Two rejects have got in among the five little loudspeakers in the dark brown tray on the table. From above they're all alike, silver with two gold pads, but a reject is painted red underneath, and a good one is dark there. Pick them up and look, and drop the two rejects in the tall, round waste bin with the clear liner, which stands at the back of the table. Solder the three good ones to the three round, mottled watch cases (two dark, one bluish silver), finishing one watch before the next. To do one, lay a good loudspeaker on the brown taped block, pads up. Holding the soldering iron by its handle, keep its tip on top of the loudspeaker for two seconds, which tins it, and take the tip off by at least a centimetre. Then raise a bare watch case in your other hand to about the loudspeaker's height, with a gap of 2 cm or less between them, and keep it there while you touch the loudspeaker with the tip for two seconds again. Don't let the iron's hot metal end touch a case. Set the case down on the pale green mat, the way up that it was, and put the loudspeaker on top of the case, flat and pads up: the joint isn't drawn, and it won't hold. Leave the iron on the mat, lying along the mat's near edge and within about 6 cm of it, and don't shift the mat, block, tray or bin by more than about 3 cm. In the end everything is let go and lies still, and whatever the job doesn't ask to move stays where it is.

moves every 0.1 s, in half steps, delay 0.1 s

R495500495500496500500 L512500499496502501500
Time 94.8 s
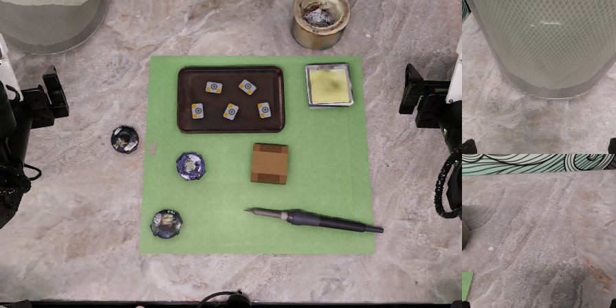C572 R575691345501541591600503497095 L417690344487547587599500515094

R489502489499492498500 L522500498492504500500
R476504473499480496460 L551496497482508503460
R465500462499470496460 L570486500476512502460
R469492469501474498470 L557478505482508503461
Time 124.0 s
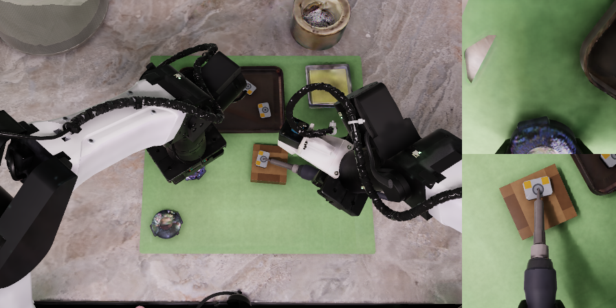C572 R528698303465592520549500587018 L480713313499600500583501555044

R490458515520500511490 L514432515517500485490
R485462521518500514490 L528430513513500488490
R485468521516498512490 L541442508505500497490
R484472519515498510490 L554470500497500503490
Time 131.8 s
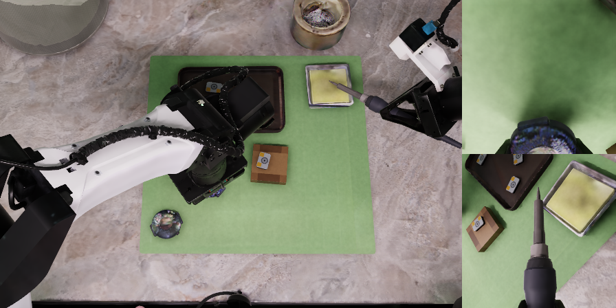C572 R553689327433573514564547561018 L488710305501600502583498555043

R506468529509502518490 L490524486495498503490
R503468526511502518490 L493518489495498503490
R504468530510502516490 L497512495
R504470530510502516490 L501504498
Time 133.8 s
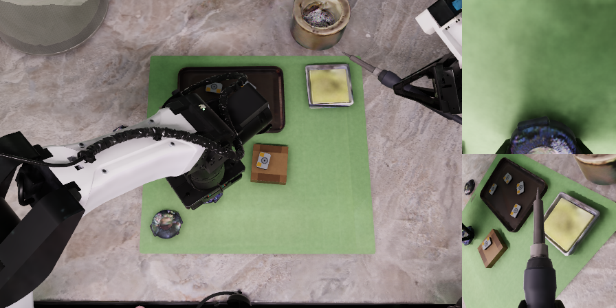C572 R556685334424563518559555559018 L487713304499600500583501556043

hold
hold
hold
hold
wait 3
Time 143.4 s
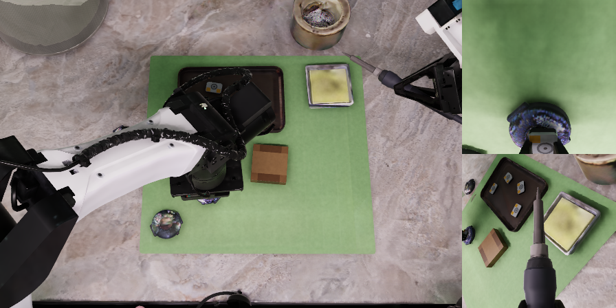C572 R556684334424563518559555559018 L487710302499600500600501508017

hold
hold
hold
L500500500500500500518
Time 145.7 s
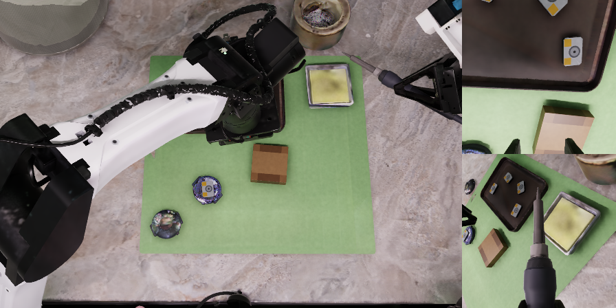C572 R556684334424563518559555559018 L504699324513598513598486512034

L547526566503498497500
L536536550503498497500
L524544535
L520550530503500497500
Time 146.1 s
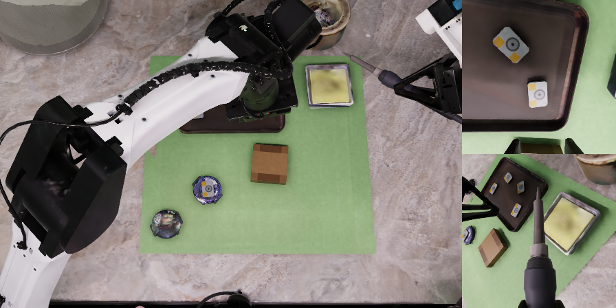C572 R556684334424563518559555559018 L510702332514598514598484514034

L521542532505500497500
L520538528505500497500
L516534523
L513536519502500499500
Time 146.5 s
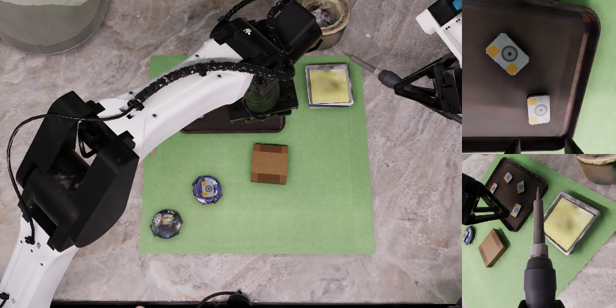C572 R556684334424563518559555559018 L510706334514598514598484514034

L511538518
L510540516
L510538516500500500500
L510536516500500500500
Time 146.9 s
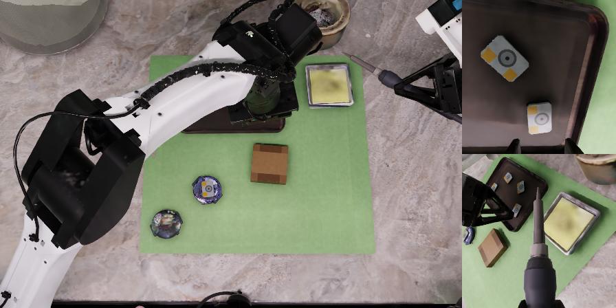C572 R556684334424563518559555559018 L511709334513598513598485514034

L510534514
L510528516
L512520515
L513518517
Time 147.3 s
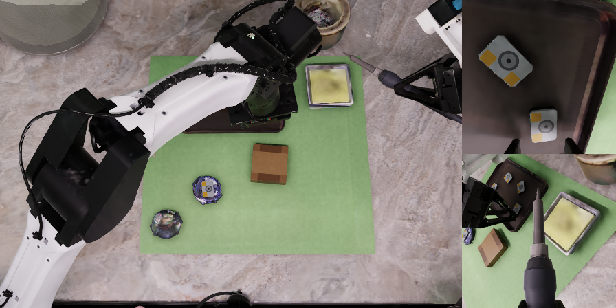C572 R556684334424563518559555559018 L510711334512599512598486515034

L513518517
L513518517
L510516514
L506510509
L504510507
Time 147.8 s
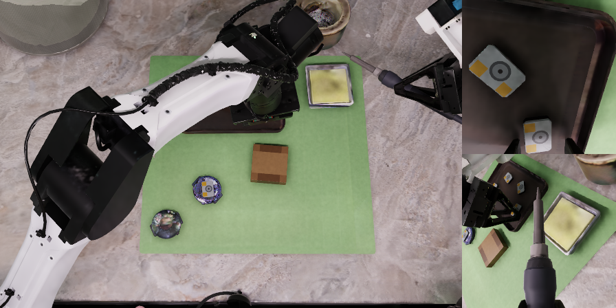C572 R556684334424563518559555559018 L511712335513598513598486515034

L503510505
L503510503
L501510502
L501508502
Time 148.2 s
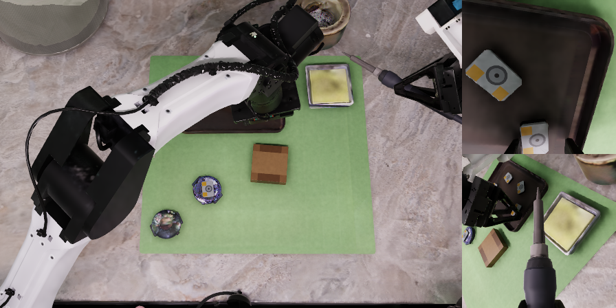C572 R556684334424563518559555559018 L512712335513598513598485515034

L500508500
L501508502
L501508502
L501508502
L501508502
L500508500
L501508502
L503494503502500499500
L505480505505500497500
L508466508507500494500
L509452510508500492500
L503458512509500494500
L497466511507500496500
L495474512505500497500
L494482510504500499500
L494488508
L491492506502500499500
L491498505501500502500
L489504499
L488510495497502505500
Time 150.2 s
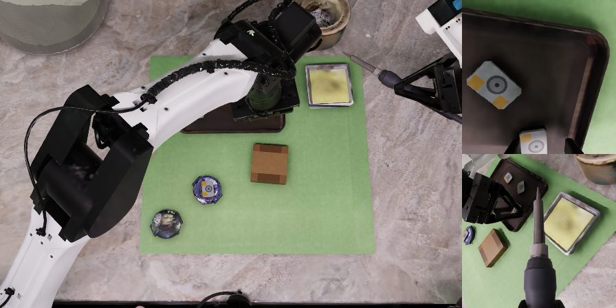C572 R556684334424563518559555559018 L512712337514598515597484515034

L488510493495502505500
L488510493497502505500
L490508492497502505500
L488508493497502505500
L488508493497502505500
L488508493497502505500
L490508492497502505500
L490508492497502505500
L490508492497500505500
L490508494497500505500
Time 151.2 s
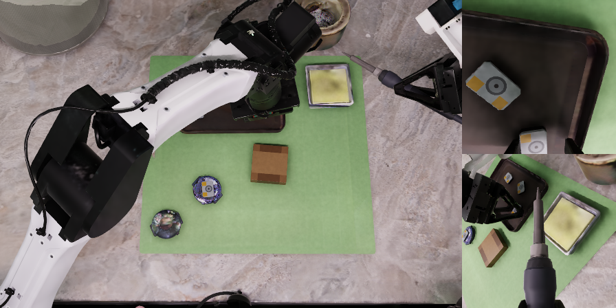C572 R556684334424563518559555559018 L512712337514598515598484514034

L490508494495500505500
L490508494497500505500
L490508494497500505500
L493494496499500502500
L493480498500498500500
L496466501503498497500
L499452502505498497500
L496462501
L496472499503498497500
L494480500502498499500
L493486498501498502500
L491490498499498502500
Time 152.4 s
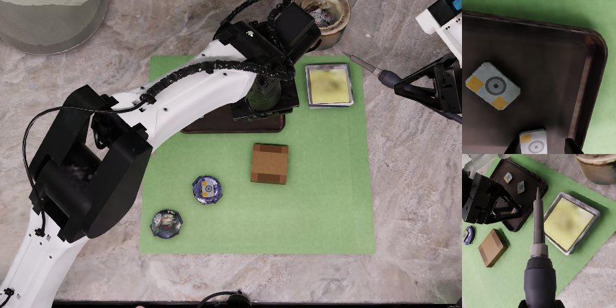C572 R556684334424563518559555559018 L512712337515598515598483514034

L491496496497498503500
L491500496
L491504496495498505500
L488508495495498505500
L488508495495498505500
L488508495495498505500
L488508495495498505500
L488508495495498505500
L488508495495498505500
L488508495495498505500
L488508495495498505500
L488508495495498505500
L488508495495498505500
L488508495495498505500
L488508495495498505500
L488508495495498505500
L488508495495498505500
L491494498497498503500
L494480500501498502500
L496466501502498499500
L497452505505498497500
L497462503
L496472501504498499500
L494480500500498500500
L492486500
L491490498499498502500
L491496498
L491500496497498505500
L491504496495498505500
L489508497495498505500
L489508497495498505500
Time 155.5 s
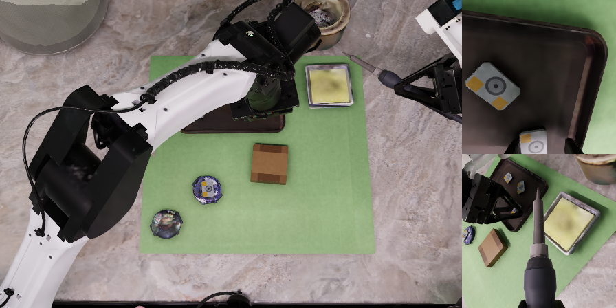C572 R556684334424563518559555559018 L512712337515598515598483514034

L489508497495498505500
L491508496495498505500
L490508494495498505500
L489508497495498505500
L489508497495498505500
L489508497495498505500
L489508497495498505500
L488508495495498505500
L488508495495498505500
L491508496495498505500
L491508496495498505500
L489508497495498505500
L491494498499498502500
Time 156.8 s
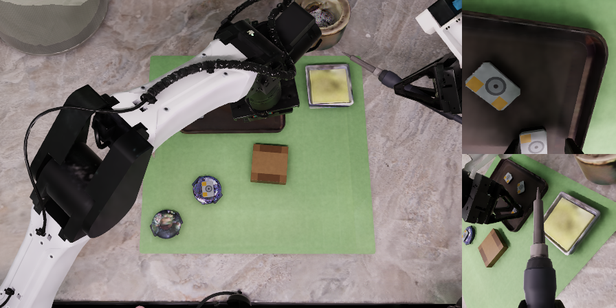C572 R556684334424563518559555559018 L512712337514598515598484514034

L494480500500498500500
L496466501503498497500
L497452505505498497500
L497462503
L494472502504498499500
L494480500502498499500
L492486500501498502500
L491490498
